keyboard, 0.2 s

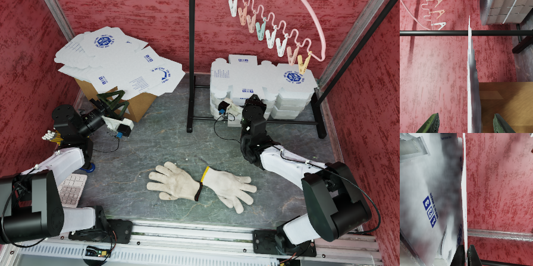R 200 636 512, 23 14 96, 3 -99 14, 2. L -247 609 483, 66 0 75, -1 100 0, 54. Camera 853, 1 86 50, 100 -1 0

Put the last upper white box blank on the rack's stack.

R> x2
